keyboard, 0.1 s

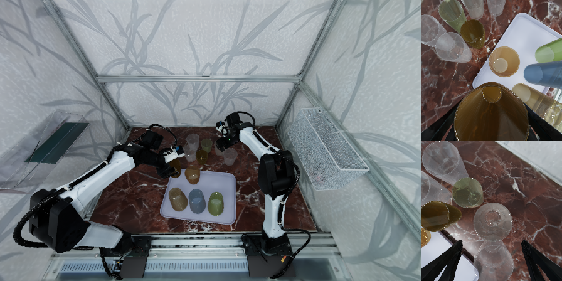R 83 666 529, -27 89 38, 81 0 59, 94. L -184 632 354, 42 88 22, 46 1 -89, 75. Camera 799, 0 77 64, 100 0 0

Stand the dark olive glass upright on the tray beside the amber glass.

R> a2 f4 w5 L> d1 f7 w3 x14
